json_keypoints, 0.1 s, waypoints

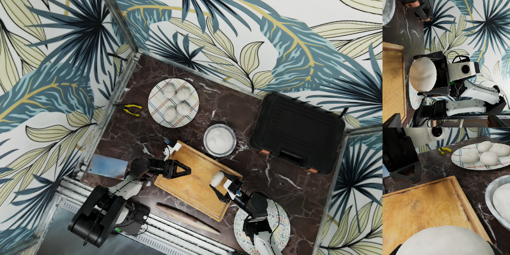R 288 -1 104, 23 93 -29, 95 -28 -13, 67. L 273 128 153, 28 -96 0, -1 0 100, 83. Camera 331 141 909, 14 6 -99, 42 -91 0
{"right": {"points": [260.2, -111.9, 138.9, 246.1, 11.5, 109.1, 329.3, -12.5, 98.0]}, "left": {"points": [240.3, 243.1, 152.2, 272.7, 127.7, 204.1, 274.0, 127.8, 101.0]}}

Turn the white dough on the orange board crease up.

{"right": {"points": [269.3, -118.4, 154.5, 254.7, 6.6, 149.2, 329.7, -8.0, 148.9]}, "left": {"points": [254.5, 207.9, 152.4, 278.5, 90.2, 204.0, 278.5, 90.5, 100.2]}}
